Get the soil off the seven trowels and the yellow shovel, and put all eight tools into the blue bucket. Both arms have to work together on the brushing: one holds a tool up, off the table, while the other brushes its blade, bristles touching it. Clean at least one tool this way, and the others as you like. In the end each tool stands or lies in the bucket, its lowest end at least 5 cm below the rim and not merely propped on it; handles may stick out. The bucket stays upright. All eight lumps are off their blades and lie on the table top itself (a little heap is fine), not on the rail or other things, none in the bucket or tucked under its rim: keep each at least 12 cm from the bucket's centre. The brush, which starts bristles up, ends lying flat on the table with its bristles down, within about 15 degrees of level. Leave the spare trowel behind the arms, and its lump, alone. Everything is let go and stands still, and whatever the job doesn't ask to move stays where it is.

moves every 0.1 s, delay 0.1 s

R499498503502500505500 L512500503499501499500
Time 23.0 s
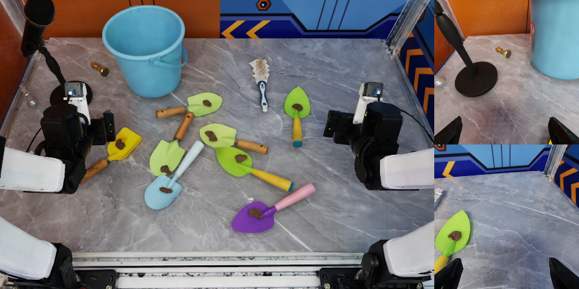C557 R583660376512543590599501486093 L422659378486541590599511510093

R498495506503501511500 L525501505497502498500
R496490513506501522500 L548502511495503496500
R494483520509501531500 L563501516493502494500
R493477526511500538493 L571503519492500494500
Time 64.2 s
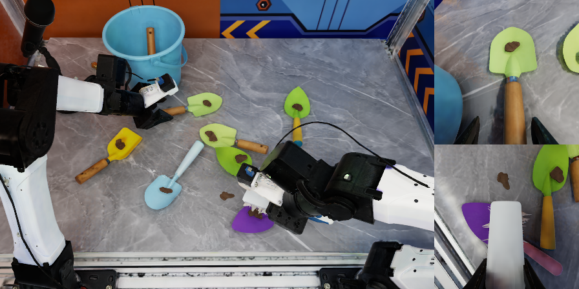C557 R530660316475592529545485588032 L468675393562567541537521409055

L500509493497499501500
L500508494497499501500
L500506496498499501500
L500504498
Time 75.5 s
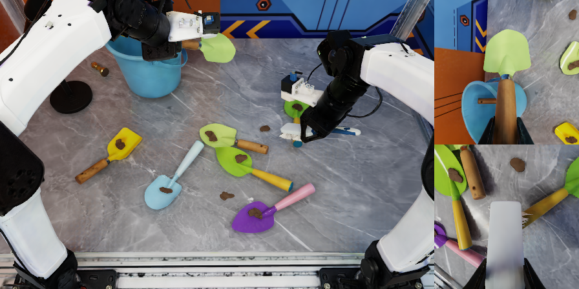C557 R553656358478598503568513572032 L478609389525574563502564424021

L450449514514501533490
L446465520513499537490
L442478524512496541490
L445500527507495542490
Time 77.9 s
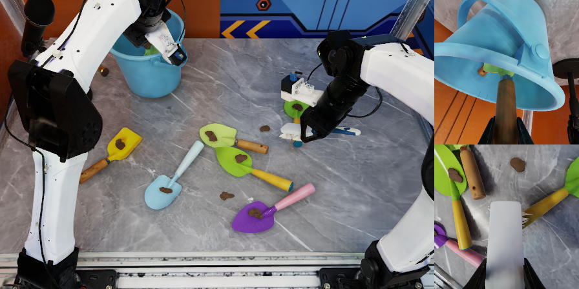C557 R553656358478598503568513572032 L455629412470577556432524431021

L498504498
L499502499
hold
hold
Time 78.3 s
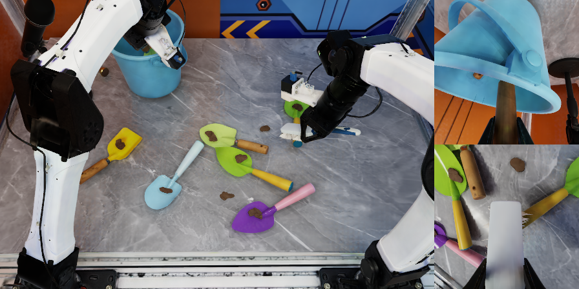C557 R553656358478598503568513572032 L454630411469578555431521431021

hold
L500500500500500499518
L500500500500500499518
L500500500500500499516
hold
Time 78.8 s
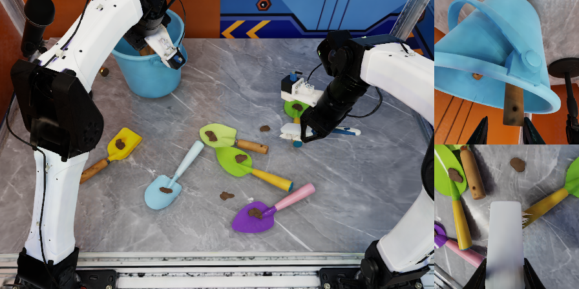C557 R553656358478598503568513572032 L454631411469578555431521431038

hold
hold
hold
hold
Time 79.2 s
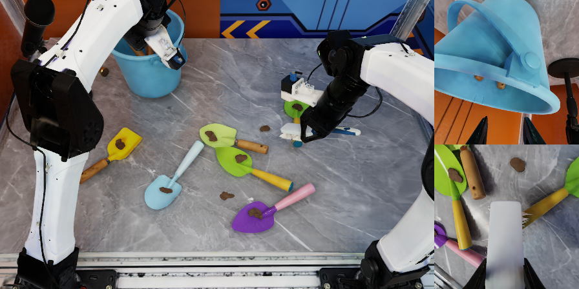C557 R553656358478598503568513572032 L454631411469578554431521431038

L502491498503500499500
L503483496505499499500
L507466490509499498500
L510446485514498496500
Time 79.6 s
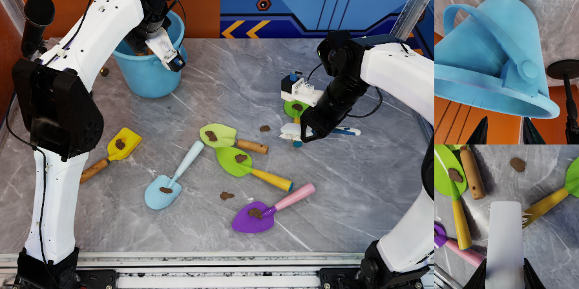C557 R553656358478598503568513572032 L454632411468578554431520430038

L514449476513492489500
L519460470512487483500
L521490463504480476500
L523516459497475472500
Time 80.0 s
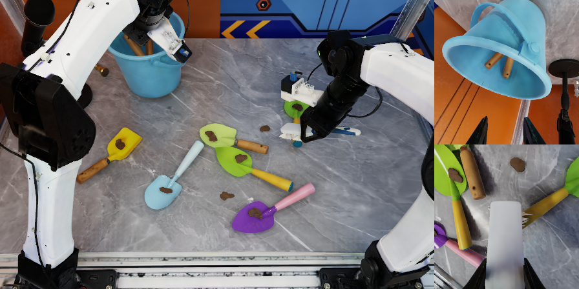C557 R553656358478598503568513572032 L459621404473576560440536428038

L525530458493470469500
L526534457491467469500
L527530457490464470506
L527526457490462471506
